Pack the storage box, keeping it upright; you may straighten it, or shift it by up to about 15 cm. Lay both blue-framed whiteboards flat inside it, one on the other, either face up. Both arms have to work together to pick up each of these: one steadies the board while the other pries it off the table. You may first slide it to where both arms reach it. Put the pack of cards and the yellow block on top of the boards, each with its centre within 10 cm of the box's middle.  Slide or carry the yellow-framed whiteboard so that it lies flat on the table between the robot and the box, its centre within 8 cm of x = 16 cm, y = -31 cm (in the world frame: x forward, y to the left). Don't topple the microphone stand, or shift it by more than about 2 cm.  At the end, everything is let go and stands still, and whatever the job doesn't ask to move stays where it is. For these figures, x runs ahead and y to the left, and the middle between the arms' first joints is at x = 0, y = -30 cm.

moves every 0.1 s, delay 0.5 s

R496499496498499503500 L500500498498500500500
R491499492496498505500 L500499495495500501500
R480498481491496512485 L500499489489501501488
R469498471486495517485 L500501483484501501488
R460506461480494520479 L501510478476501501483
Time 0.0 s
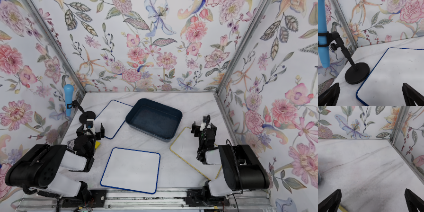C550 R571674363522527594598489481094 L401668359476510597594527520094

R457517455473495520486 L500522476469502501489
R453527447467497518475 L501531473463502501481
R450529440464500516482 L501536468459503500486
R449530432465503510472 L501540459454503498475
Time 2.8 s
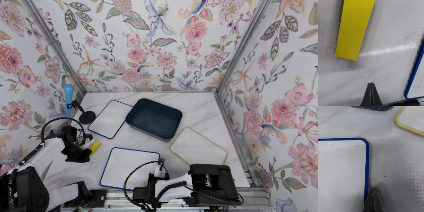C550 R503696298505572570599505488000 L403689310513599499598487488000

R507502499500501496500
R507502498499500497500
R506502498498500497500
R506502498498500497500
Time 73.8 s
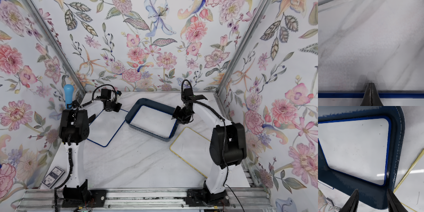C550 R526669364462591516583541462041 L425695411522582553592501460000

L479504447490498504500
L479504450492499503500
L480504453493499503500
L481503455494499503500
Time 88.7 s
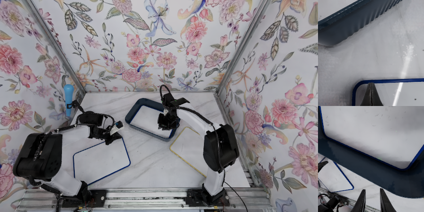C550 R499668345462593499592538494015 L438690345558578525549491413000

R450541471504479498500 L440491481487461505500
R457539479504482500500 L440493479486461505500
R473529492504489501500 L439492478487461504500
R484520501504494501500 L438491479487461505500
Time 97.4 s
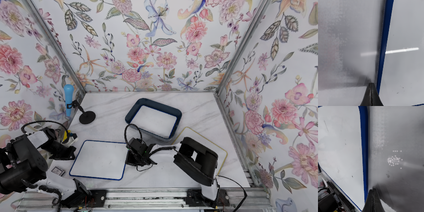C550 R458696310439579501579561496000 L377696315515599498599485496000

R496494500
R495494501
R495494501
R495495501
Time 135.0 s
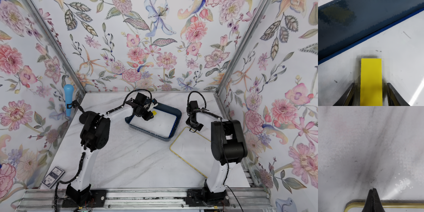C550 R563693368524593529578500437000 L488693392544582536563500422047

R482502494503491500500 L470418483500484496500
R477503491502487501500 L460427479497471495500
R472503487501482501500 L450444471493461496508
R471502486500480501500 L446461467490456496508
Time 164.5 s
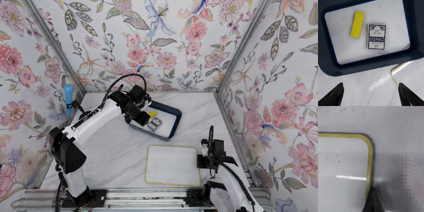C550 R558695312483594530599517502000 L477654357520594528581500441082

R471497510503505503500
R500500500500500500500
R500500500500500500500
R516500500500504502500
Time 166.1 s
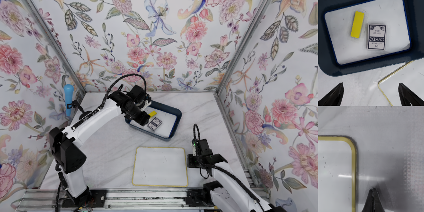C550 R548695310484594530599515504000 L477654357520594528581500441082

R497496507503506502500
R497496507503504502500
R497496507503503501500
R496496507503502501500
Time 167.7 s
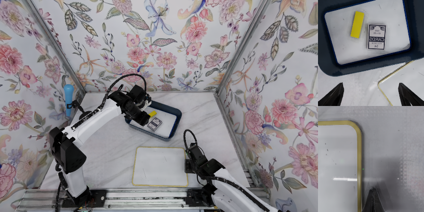C550 R546695306492594533600509500000 L477654357520594528581500441082

R496499501
R492499502
R488498502
R485496503
R483495505
R483494506502504500500
R481494506502504501500
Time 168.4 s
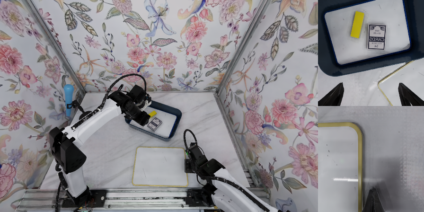C550 R545695307491594534600509500000 L477654357520594528581500441082

R480494506503504501500
R480495505503504502500
R480495506503504501500
R482495506503505501500
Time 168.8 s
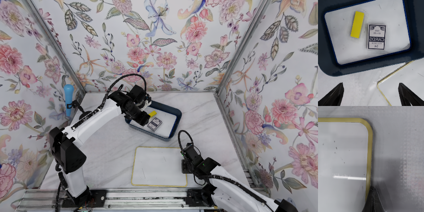C550 R540696306491595531600508503000 L477654357520594528581500441082

R483495507503504501500
R488495506503504501500
R491496506503504501500
R500496505503503501500
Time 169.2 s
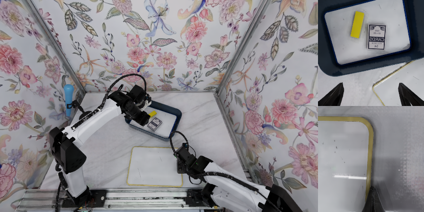C550 R534695306492595531600508503000 L477654357520594528581500441082

R507496504502503501500
R514496504502502500500
R518497502
R516502497
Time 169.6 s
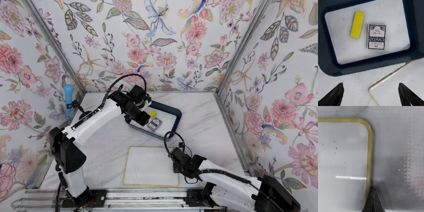C550 R530695306492595531600508502000 L477654357520594528581500441082

R512505493498498497500
R508506492497498497500
R506505493497499498500
R506505494498499498500
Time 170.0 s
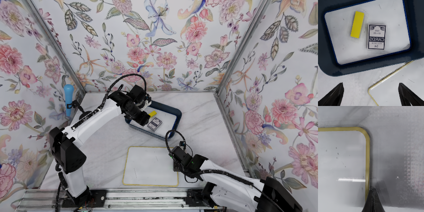C550 R531693309490593535599511499000 L477654357520594528581500441082

R506505494
R505504495
R503502497
R501501499
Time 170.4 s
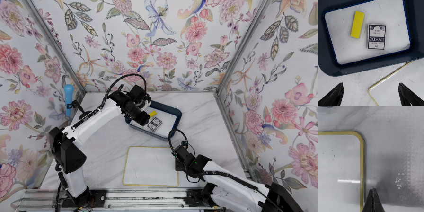C550 R533693309490593535599510499000 L477654357520594528581500441082

hold
hold
R502494500
R503488501
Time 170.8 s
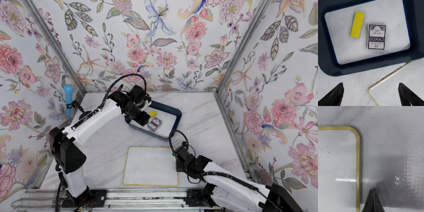C550 R534694307492594534600509500000 L477654357520594528581500441082

R507471505500500500514
R508456509501499499509
R513443516503498497536
R519441517504496494528
R523448514502495492539
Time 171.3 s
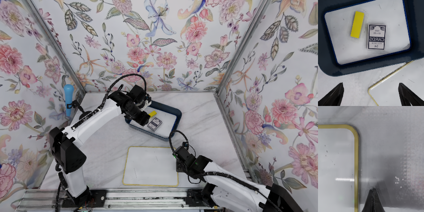C550 R535694307492594533600508500000 L477654357520594528581500441082

R522453511501494491524
R516466507500493492520
R511476504500494494509
R506489501499495495500
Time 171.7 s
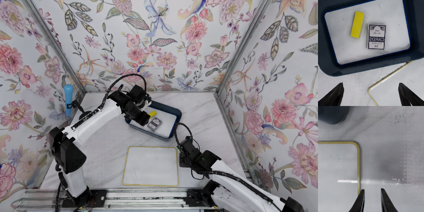C550 R539678312493592538600509498038 L477654357520594528581500441082

R502494501499497497500
R499494502
R498493504
R498492505
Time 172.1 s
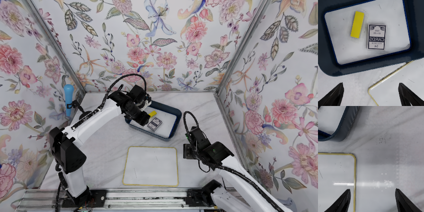C550 R545666316497592540600503501070 L477654357520594528581500441082

R498492506
R498494505
R499497503
R499499502
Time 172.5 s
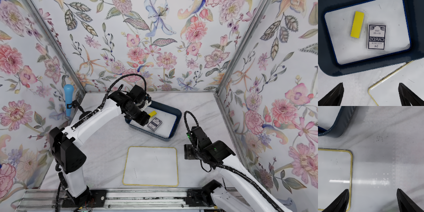C550 R546666315499593538600500504070 L477654357520594528581500441082

R500499502
R500499502
hold
hold
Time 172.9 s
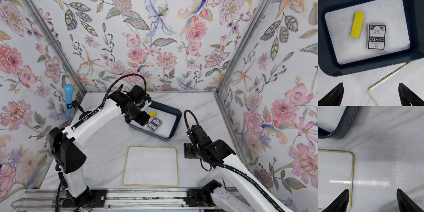C550 R545664316498592539600500504070 L477654357520594528581500441082

hold
hold
hold
hold
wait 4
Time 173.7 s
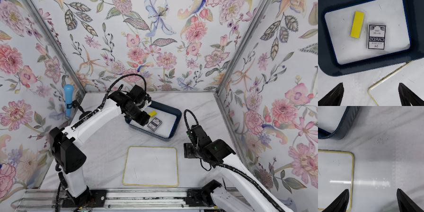C550 R545664316498592539600500504070 L477654357520594528581500441082

hold
hold
hold
hold
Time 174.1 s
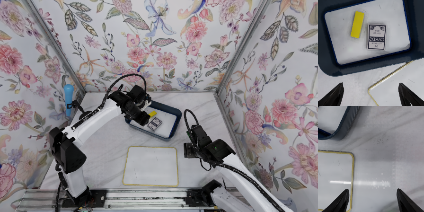C550 R545664316498592539600500504070 L477654357520594528581500441082

done
